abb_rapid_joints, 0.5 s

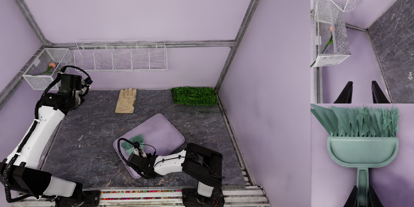R joints 71 98 43 -6 25 36, 185 5 20, 54 26 -80, 46 -89 2, 19. L joints -11 84 93 -53 -39 40, 388 334 340, 66 50 -56, -24 -56 -79, 29. Camera -127 -72 895, 63 -1 -77, -2 -100 0
T_ROB_R: MoveAbsJ [70.8,97.9,42.6,-6.5,24.7,35.6], vmax, fine, tool0;
T_ROB_R: g_MoveTo 18.8;
T_ROB_L: MoveAbsJ [-11.4,83.9,92.7,-52.9,-39.0,40.3], vmax, fine, tool0;
T_ROB_L: g_MoveTo 28.7;

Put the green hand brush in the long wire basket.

T_ROB_R: MoveAbsJ [71.0,89.8,49.6,-20.7,25.1,35.5], vmax, fine, tool0;
T_ROB_R: g_MoveTo 0.0;
T_ROB_L: MoveAbsJ [-11.5,84.0,92.8,-53.2,-39.0,40.5], vmax, fine, tool0;
T_ROB_L: g_MoveTo 29.7;
